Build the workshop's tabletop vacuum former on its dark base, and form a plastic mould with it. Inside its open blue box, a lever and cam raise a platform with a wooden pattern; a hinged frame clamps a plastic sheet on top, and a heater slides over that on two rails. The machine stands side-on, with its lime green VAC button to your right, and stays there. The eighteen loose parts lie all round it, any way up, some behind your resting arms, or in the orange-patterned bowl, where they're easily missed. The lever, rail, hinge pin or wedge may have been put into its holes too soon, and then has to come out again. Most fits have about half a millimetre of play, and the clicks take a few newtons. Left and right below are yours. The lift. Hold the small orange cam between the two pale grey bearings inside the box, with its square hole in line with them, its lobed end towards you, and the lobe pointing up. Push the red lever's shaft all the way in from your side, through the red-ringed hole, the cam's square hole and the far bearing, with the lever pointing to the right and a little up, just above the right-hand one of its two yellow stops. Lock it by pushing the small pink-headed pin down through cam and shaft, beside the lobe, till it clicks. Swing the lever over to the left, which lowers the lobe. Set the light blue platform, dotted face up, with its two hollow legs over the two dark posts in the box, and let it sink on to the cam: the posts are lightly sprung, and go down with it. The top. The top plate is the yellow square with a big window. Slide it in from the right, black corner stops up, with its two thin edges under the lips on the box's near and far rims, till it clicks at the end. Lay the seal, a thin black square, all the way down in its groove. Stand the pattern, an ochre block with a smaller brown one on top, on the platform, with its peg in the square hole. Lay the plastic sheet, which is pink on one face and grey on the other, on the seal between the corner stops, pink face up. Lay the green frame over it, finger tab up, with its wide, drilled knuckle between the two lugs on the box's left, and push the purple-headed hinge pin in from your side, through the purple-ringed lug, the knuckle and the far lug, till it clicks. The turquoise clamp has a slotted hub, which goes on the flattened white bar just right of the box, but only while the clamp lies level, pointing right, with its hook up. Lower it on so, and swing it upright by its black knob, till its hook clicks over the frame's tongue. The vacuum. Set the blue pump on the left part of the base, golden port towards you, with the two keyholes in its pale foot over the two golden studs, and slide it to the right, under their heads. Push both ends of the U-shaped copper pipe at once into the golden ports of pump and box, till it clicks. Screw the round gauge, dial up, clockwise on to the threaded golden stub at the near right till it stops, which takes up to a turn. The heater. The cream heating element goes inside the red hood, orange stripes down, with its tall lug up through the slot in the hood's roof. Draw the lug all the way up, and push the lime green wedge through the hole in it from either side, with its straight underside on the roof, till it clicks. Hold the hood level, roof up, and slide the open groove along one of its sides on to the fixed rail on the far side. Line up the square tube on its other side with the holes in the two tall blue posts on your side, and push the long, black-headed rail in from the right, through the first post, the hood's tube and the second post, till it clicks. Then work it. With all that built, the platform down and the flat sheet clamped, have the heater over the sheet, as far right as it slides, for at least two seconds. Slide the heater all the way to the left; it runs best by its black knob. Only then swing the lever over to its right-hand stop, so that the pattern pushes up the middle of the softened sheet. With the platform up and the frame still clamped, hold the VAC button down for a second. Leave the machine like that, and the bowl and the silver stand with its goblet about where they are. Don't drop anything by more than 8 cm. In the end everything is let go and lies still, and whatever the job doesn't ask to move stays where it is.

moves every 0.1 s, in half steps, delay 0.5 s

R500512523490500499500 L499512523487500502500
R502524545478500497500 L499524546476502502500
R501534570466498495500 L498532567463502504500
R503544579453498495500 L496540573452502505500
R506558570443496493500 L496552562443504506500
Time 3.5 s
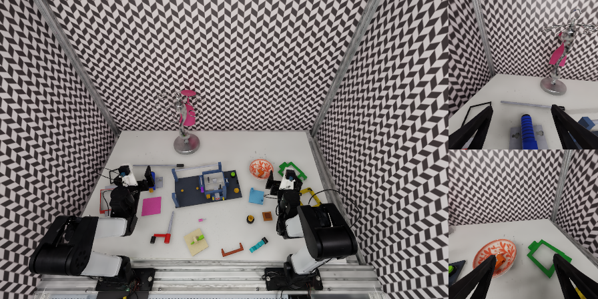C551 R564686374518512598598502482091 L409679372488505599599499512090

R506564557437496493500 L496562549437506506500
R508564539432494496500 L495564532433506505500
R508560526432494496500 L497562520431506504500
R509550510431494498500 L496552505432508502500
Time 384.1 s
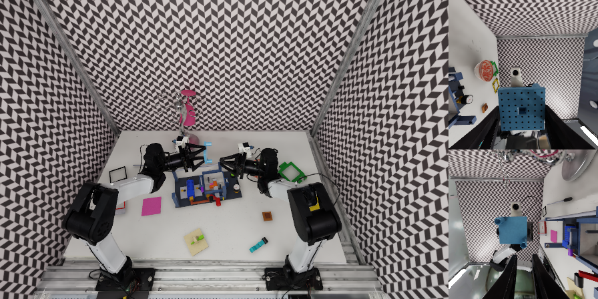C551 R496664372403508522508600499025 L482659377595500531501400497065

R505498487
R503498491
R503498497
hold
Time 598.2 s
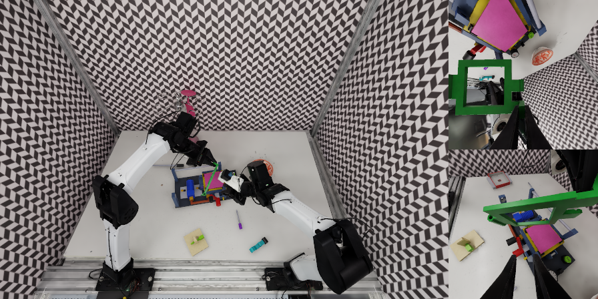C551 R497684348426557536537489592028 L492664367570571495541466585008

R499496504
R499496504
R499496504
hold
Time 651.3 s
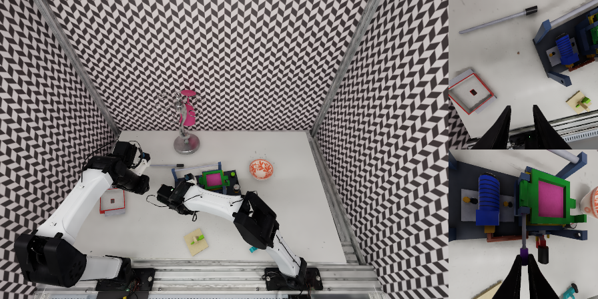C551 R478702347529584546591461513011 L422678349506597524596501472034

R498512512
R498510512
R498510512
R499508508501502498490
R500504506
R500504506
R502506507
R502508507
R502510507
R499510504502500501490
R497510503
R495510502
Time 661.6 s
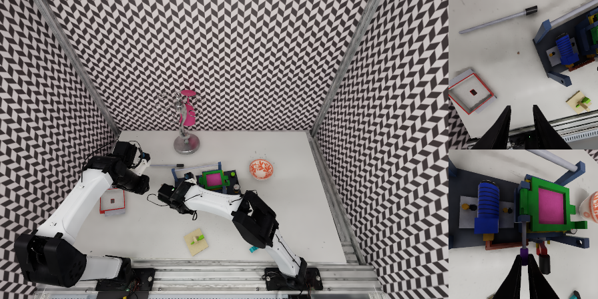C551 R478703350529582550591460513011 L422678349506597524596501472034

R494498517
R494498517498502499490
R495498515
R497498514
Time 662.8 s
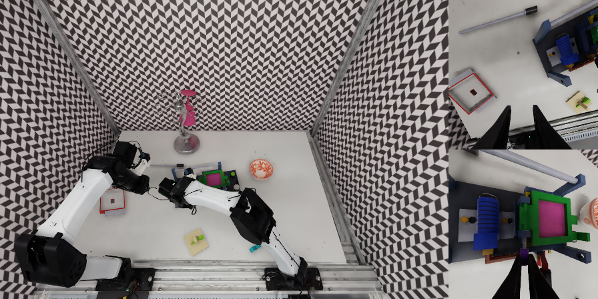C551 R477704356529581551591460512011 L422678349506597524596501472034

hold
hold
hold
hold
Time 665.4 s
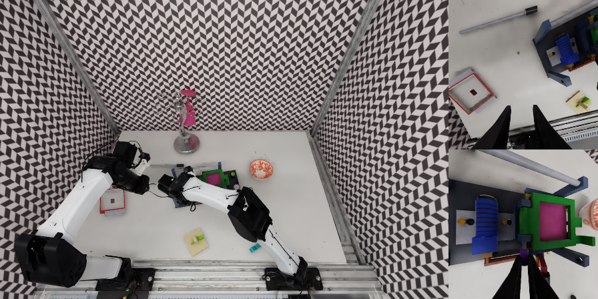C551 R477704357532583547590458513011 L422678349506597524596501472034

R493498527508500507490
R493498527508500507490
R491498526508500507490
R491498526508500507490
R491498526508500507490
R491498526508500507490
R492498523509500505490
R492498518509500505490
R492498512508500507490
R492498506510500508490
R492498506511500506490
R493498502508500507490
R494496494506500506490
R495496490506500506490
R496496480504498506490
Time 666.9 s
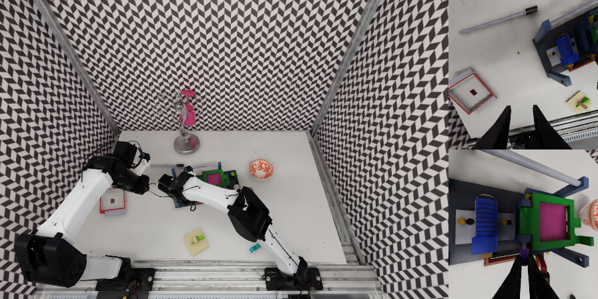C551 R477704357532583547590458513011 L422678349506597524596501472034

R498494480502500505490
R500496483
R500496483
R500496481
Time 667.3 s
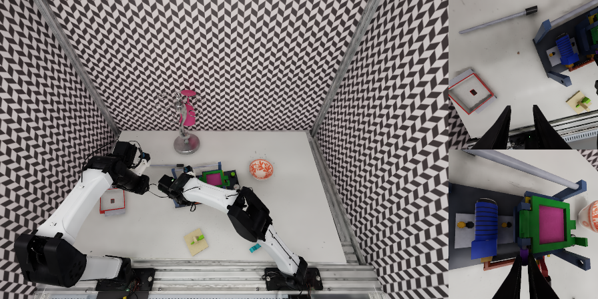C551 R477704358531581550590458512011 L422678349506597524596501472034

R500494483
R500494483
R500496483
R500496483
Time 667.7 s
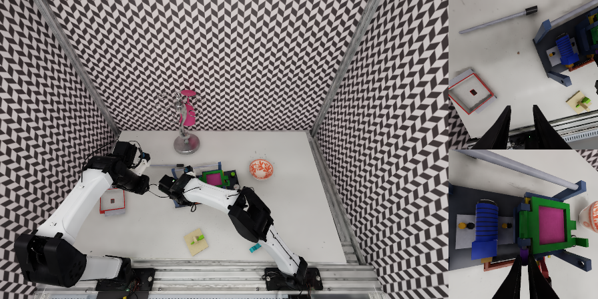C551 R477704358530581550590459512011 L422678349506597524596501472034

R499496485
R499496485
R499496485
R499496485
R501496485
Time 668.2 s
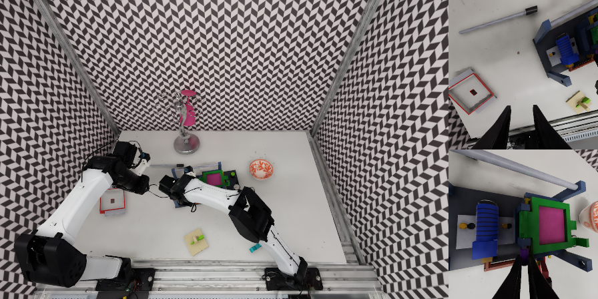C551 R477704358530580551591459511011 L422678349506597524596501472034

R500496487
R500496487
R500494487
R500496487
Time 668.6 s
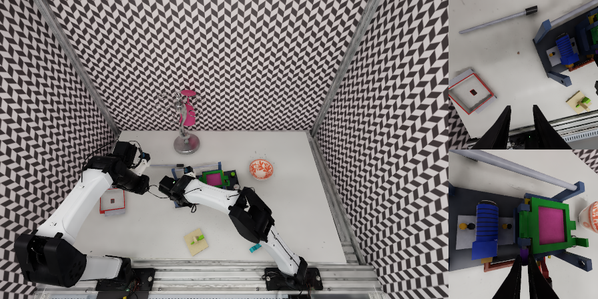C551 R477704358530580552591459511011 L422678349506597524596501472034

R500496487
R500494487
R499494491
R499494497
R499494504
R499494510
R499494510
R497492514
R497494516
R495494520
R495494521
R495494526
R495494528
R495494528
R495494528
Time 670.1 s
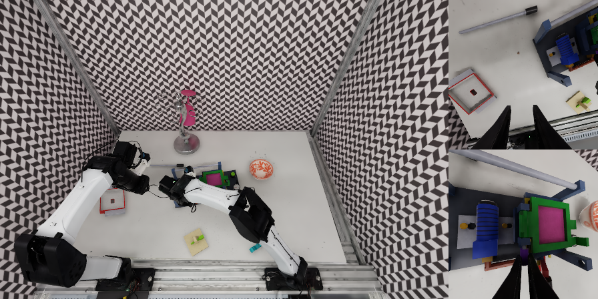C551 R477704358529581551591460511011 L422678349506597524596501472034

R495494528
R495494528
R496494524
R492494523
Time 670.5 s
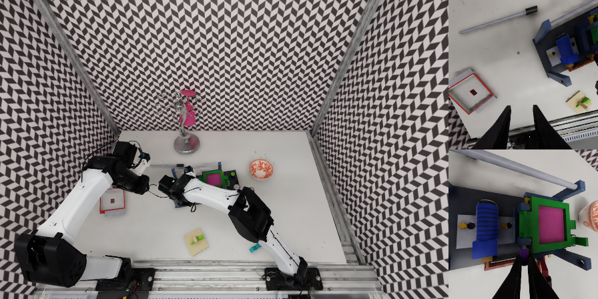C551 R477704358530581551591459511011 L422678349506597524596501472034

R493496521
R493496521505498504490
R493496521505498504490
R493496521505498504490
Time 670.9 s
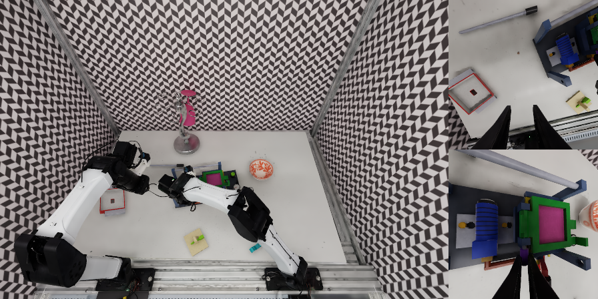C551 R477704358531582549590459512011 L422678349506597524596501472034

R491496520505498504490
R493496521508498503490
R493496521508498503490
R494496519508498503490
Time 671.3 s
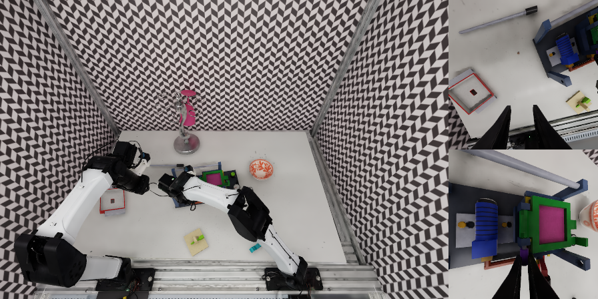C551 R477704358531582548590459512011 L422678349506597524596501472034

R492496518508498503490
R492496518508500503490
R493496514508500503490
R496496507508500501490
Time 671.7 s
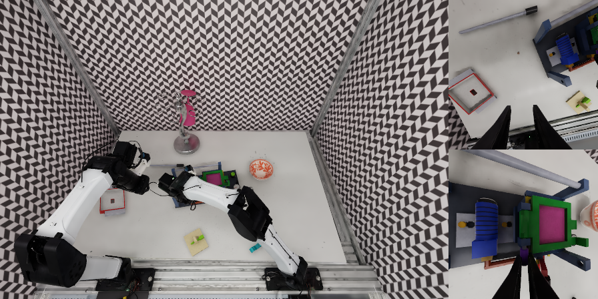C551 R477704358531583547590459513011 L422678349506597524596501472034

R496496507508500501490
R496496507506500500490
R496496507506500500490
R496496507506500500490
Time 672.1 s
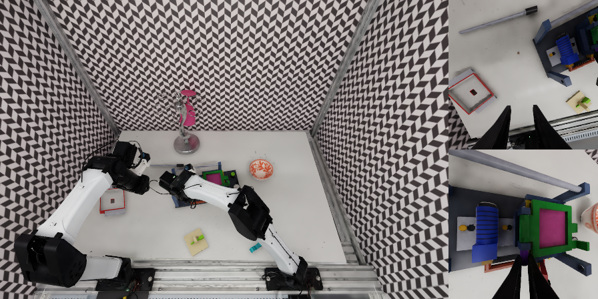C551 R476704360530583547591460513011 L422678349506597524596501472034

R496496507506500500490
R496496507506500500490
R496496507506500502490
R496496507506500502490
R496496507506500502490
R494496511506500500490
R493496514506500502490
R494496517506500502490
R493496521508500503490
R493496521508500503490
R493496521508500503490
R491496514508500503490
R491496508508500503490
R492496504508500503490
R493496502508500503490
R493498502508500503490
R493498502508500503490
R493496502508500503514
R493498502508500503509
R493498502508500503507
R509504486
R509504486494500498500
R507504486492500499500
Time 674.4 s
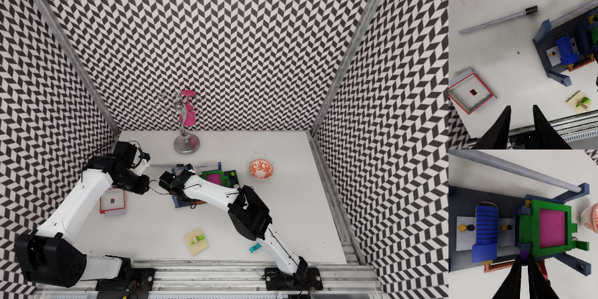C551 R476704360530583547590459513012 L422678349506597524596501472034

R506502483492500499500
R505500479492500499500
R505494474492500499500
R504488470492500499500
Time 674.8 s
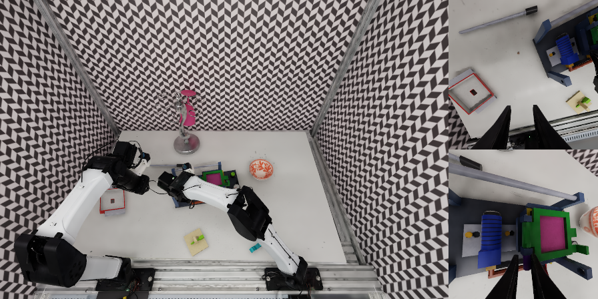C551 R475703362529580553591460511020 L422678349506597524596501472034

R504480463490502499500
R501472454490500499500
R500464445491500497500
R500458439491498497500
R499452436490498499500
R506452439489500496500
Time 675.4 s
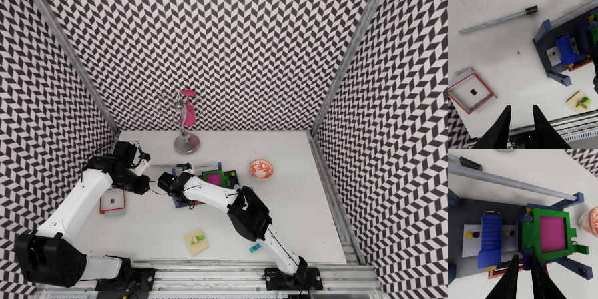C551 R475703362529580553591460510020 L422678349506597524596501472034

R518460453487502494500
R525472464488502492500
R530480468486502491500
R527484469486502491500
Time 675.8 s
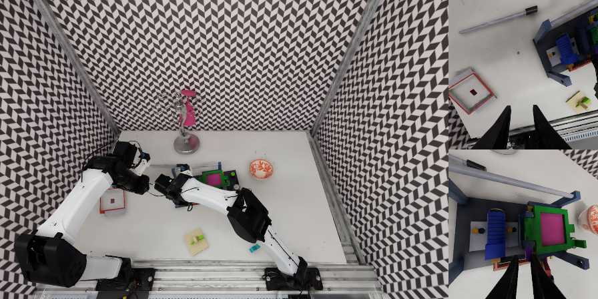C551 R472700359527579554592461510020 L422678349506597524596501472034

R527482471488502492500
R524482472488500492500
R524482474490500492500
R520488479492500493500
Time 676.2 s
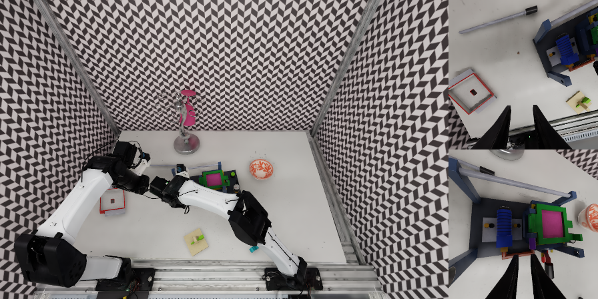C551 R470697356526579555592463510020 L422678349506597524596501472034

R517496482492500491500
R514504490494500492500
R510508495496500492500
R507510498
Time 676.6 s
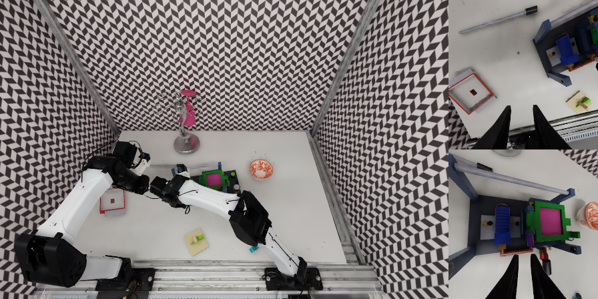C551 R471696354526581553592463511020 L422678349506597524596501472034

R504510501
R499508502
R499508502
R499508502
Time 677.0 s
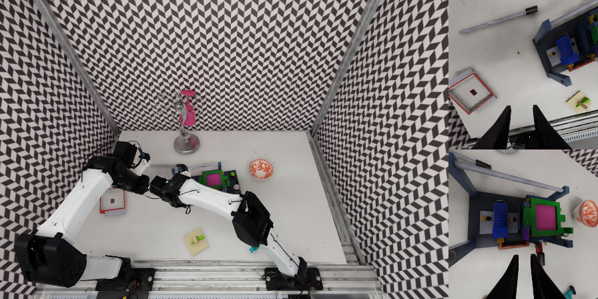C551 R473694352528582551592462512020 L422678349506597524596501472034

R499508502
R499508502
R499508502
R499508502
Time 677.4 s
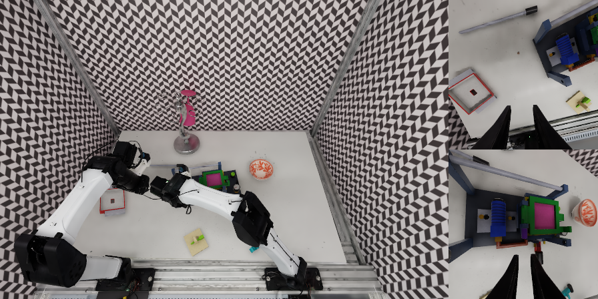C551 R474694352529582550591461512020 L422678349506597524596501472034

R499508502
R499508502
R500506500
R500504500
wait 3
R523492501492490493507
R544484502483480488507
R564478499474470483509
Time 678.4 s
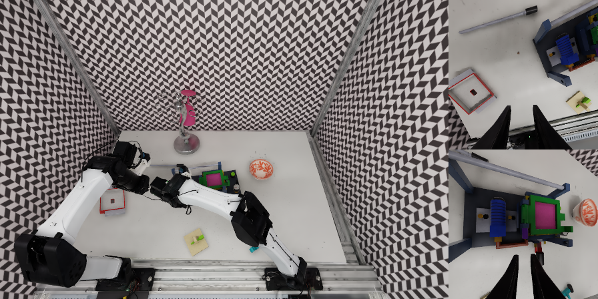C551 R474695352529581550591460512020 L422678349506597524596501472034

R573462496469464485506
R573448491470458490500
R572448482467454491500
R570460475465450490500
R569468473465448490500
R570474467465448492500
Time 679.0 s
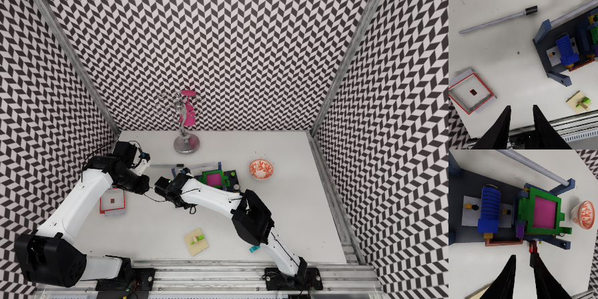C551 R479697351533583546586453523030 L422678349506597524596501472034

R567474464466446495500
R564474461467446497500
R562476460466444499500
R560480455468444502500
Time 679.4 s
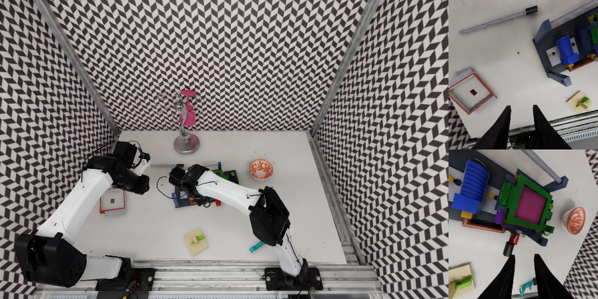C551 R490692350531587539576453545031 L422678349506597524596501472034

R560484453467444504500
R559486446468442506500
R555488445468442508500
R552490442470440509500
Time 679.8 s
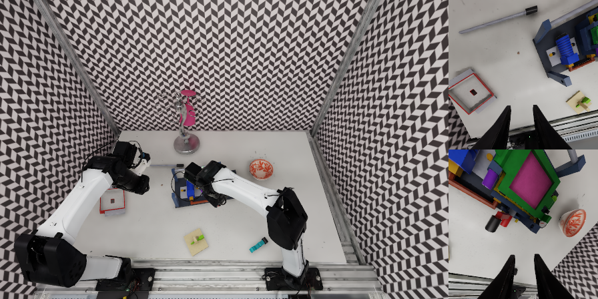C551 R502691345528591532560458567031 L422678349506597524596501472034

R550492441471440511500
R549496437472440514500
R546498433474440514500
R543500430475440517500
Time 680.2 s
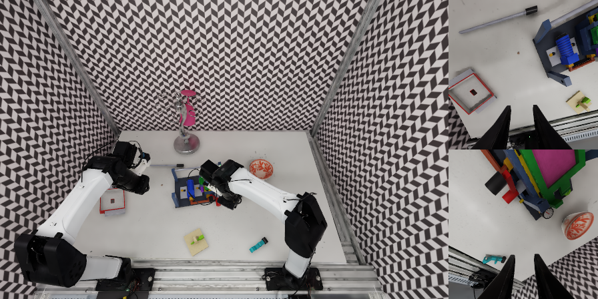C551 R512690338523594524541468585031 L422678349506597524596501472034

R538502431476438519500
R535506429478438520500
R531508428480438523500
R527510427481438525500
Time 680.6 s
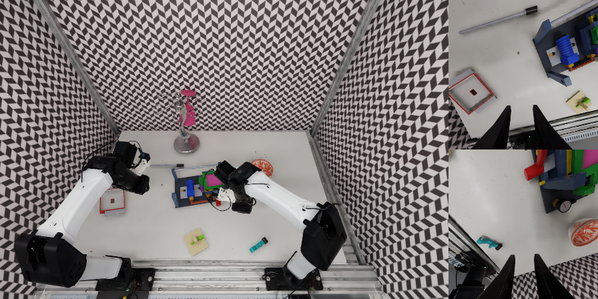C551 R521690331517597517519480596031 L422678349506597524596501472034

R525512426483438526500
R518516428486438529500
R514520429488438530500
R507532441491448526500
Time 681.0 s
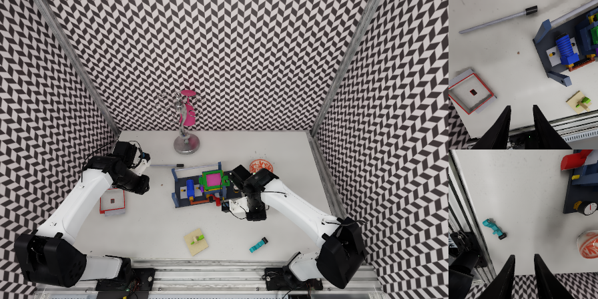C551 R529691322508599511494490599031 L422678349506597524596501472034

R498540455493458525500
R492542468495468521500
R489536477497476520500
R484528486500484519500
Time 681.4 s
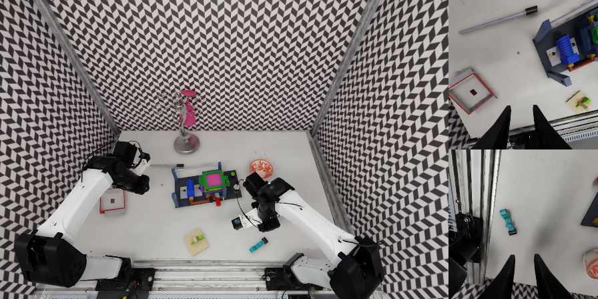C551 R535694312498600505468495595031 L422678349506597524596501472034

R482522490500490517500
R482518492499494515500
R482516490500496513500
R485516488498496512500
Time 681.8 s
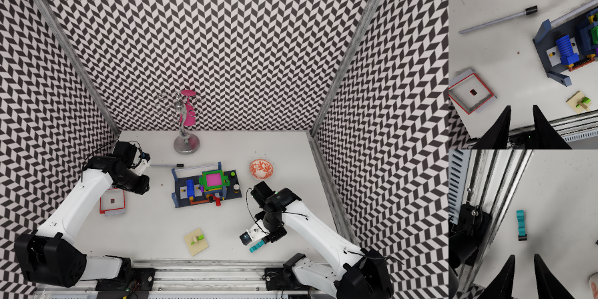C551 R538701305493600499452497588031 L422678349506597524596501472034

R486516487496496511500
R486514487496496511500
R486510487496496511500
R486506485494498511500
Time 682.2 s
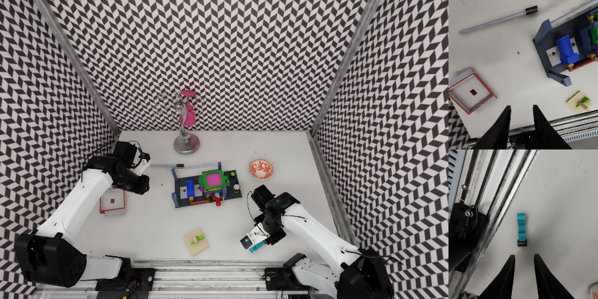C551 R538705305490600500449495586031 L422678349506597524596501472034

R486504485494498511500
R489502483495498509500
R489502482495496509500
R489502482493496508500
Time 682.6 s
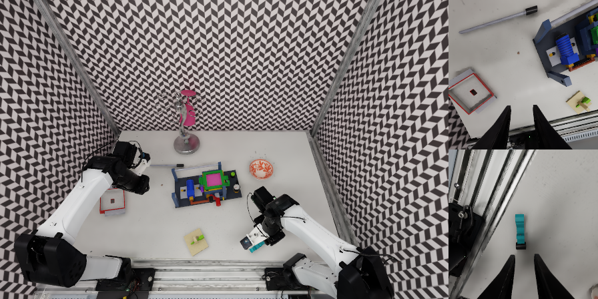C551 R537707305490599501449494586031 L422678349506597524596501472034

R492500487495498509500
R492498491497498508500
R498498495
hold
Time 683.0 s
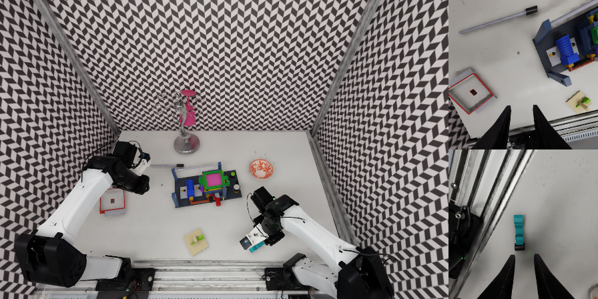C551 R537708305489599501448493585031 L422678349506597524596501472034

hold
hold
hold
hold
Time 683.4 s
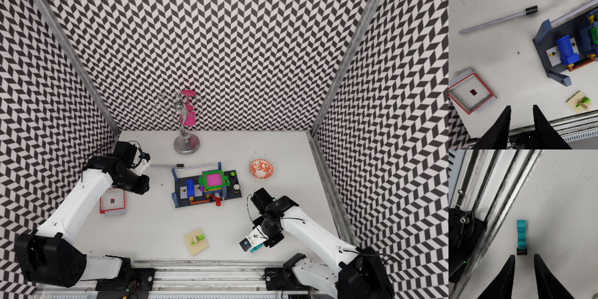C551 R536708303485599498448494585031 L422678349506597524596501472034

R505504498
R508510496
R506520496
R501528498
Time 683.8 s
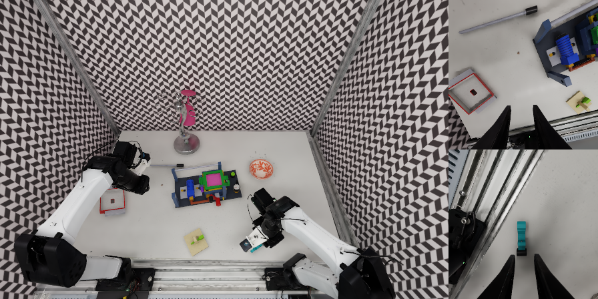C551 R535708303484599498447493584031 L422678349506597524596501472034

R495532502
R490532505
R491522508
R489522507
R491522508
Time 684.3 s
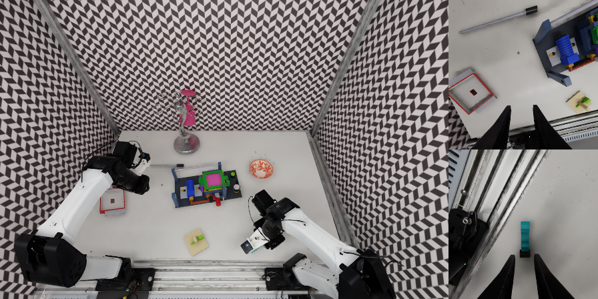C551 R536710301485599497447495585031 L422678349506597524596501472034

R492524506
R492518504
R492516506
R492516504
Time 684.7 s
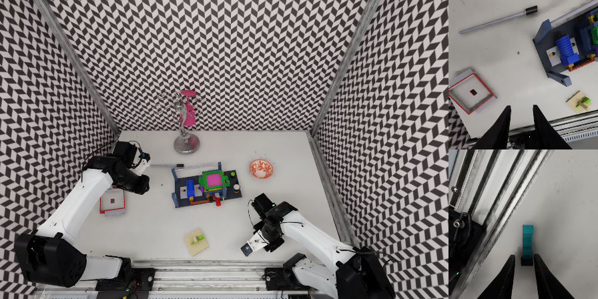C551 R536714301485599497447494584031 L422678349506597524596501472034

R495518502
R493518502
R494512504
R494508504
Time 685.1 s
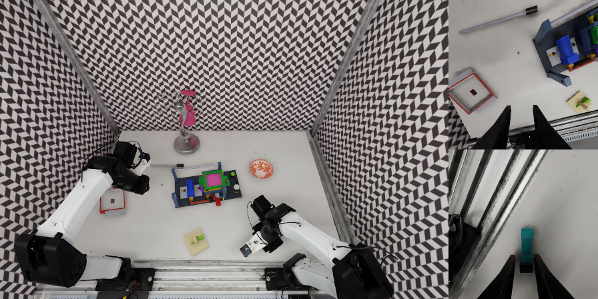C551 R536717301485599498446494584031 L422678349506597524596501472034

R494504504
R497504503
R497504501
R497504501
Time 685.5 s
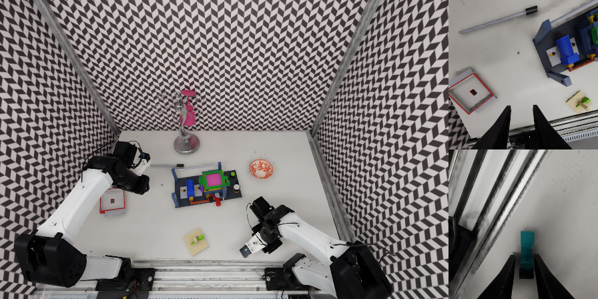C551 R535719301484599498446493584031 L422678349506597524596501472034

hold
hold
hold
hold
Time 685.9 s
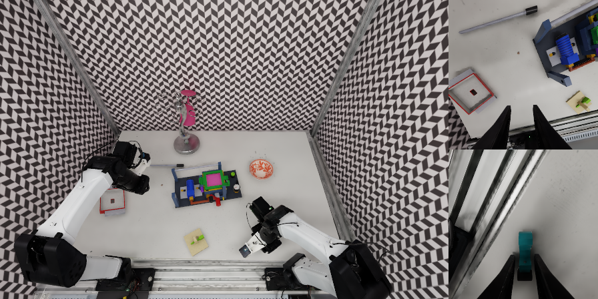C551 R535719301484599499447493584031 L422678349506597524596501472034

R502500501501500498493
R502500501501500498493
hold
hold
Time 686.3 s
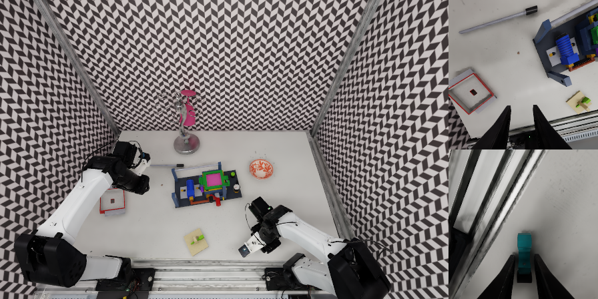C551 R535720301484599498447493585031 L422678349506597524596501472034

hold
hold
R500500500500500500494
R500500500500500500494
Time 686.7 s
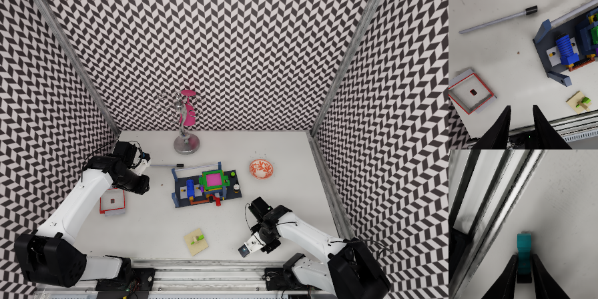C551 R535720301484599498447493585026 L422678349506597524596501472034

hold
hold
hold
hold
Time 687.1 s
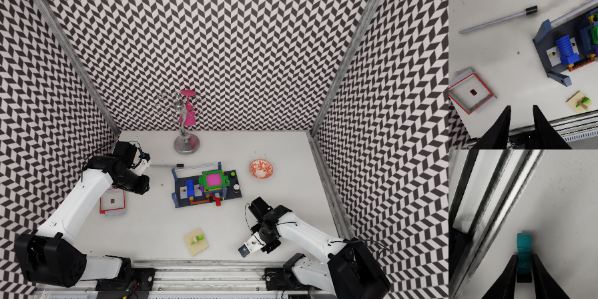C551 R535720301485599499447493585024 L422678349506597524596501472034

R500500500500500500494
R500500500500500500494
hold
hold
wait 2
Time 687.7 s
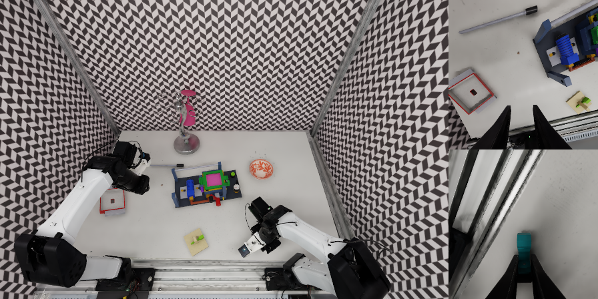C551 R535720301485599499447493585019 L422678349506597524596501472034

R500500500500500500492
R500500500500500500492
R500500500500500500493
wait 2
R501482498
